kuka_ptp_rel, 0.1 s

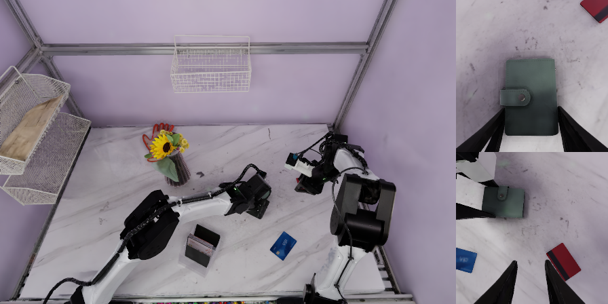R joints -15 108 80 -55 -27 -76, 377 -323 90, 21 42 -88, 89 -47 -1, 39. L joints -56 139 108 -30 -13 -22, 347 -159 19, 45 -28 -85, -52 -85 1, 76. Camera -115 -65 882, 63 -1 -78, -2 -100 0

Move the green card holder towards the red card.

R: GRIP(37.8)
L: PTP_REL {A1 0.00, A2 -0.08, A3 -0.10, A4 -0.09, A5 -0.02, A6 0.02}
L: GRIP(72.3)
